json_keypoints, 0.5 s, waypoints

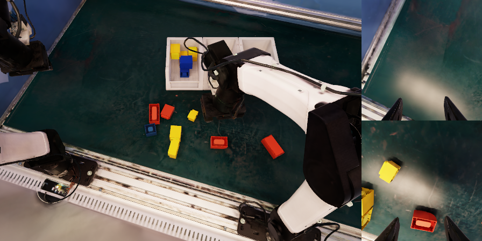R 245 -86 77, 4 7 -100, 43 -90 -5, 55. L 215 428 151, 30 16 -94, 49 -87 1, 52. Camera -87 -78 699, 42 13 -90, 28 -96 -1
{"right": {"points": [240.5, -94.8, 196.8, 228.5, -51.9, 79.2, 261.0, -119.8, 75.2]}, "left": {"points": [179.5, 408.9, 264.3, 233.0, 396.1, 151.7, 197.1, 459.1, 150.8]}}

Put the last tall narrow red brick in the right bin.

{"right": {"points": [247.4, -8.2, 207.5, 215.9, 24.6, 90.3, 283.9, -7.3, 87.2]}, "left": {"points": [179.8, 408.9, 264.5, 233.0, 396.4, 151.8, 197.5, 459.0, 151.0]}}
